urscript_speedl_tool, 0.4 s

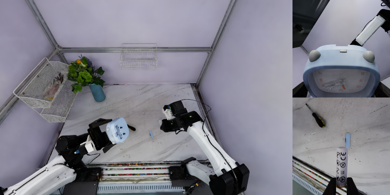R 105 689 332, -43 87 23, 89 37 26, 13. L -136 498 221, 91 -40 10, 37 68 -64, 90. Camera 882, 0 77 63, 100 0 0

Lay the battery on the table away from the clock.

speedl(in_tool([0.027, 0.097, 0.052, -0.15, -0.07, -0.21]), a=5) # right
rq_move(228) # right
speedl(in_tool([-0.010, -0.011, -0.002, 0.12, -0.01, 0.33]), a=5) # left
rq_move(60) # left
